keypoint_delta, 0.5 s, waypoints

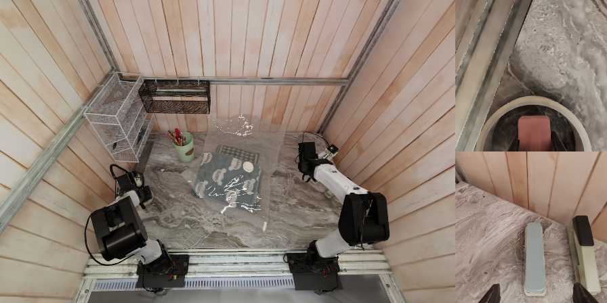R 457 717 503, 73 54 42, 50 0 -86, 59. L -412 854 416, -20 85 49, 92 -1 38, 22. Camera 881, 1 78 63, 100 -1 0

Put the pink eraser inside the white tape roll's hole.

R500500500498500503503500496 L500510499509497508484496497
